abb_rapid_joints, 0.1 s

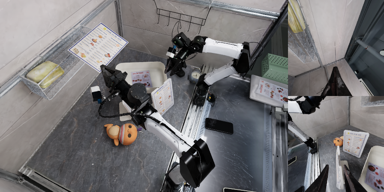R joints -1 56 51 -46 -64 -33, 216 -157 276, 29 90 -34, 90 -38 -23, 36. L joints -25 80 66 36 -7 -83, 412 129 487, 88 -29 38, -38 7 92, 0. Camera 75 510 955, 24 -55 -80, -92 -40 0
T_ROB_R: MoveAbsJ [-0.5,55.5,50.8,-45.9,-64.1,-33.5], vmax, fine, tool0;
T_ROB_R: g_MoveTo 36.0;
T_ROB_L: MoveAbsJ [-25.3,79.8,65.7,36.2,-6.8,-83.3], vmax, fine, tool0;
T_ROB_L: g_MoveTo 0.4;

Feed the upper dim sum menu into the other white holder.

T_ROB_R: MoveAbsJ [6.9,49.5,50.2,-32.8,-55.4,-12.1], vmax, fine, tool0;
T_ROB_R: g_MoveTo 40.5;
T_ROB_L: MoveAbsJ [-26.6,79.9,64.5,38.2,-7.1,-83.2], vmax, fine, tool0;
T_ROB_L: g_MoveTo 0.0;
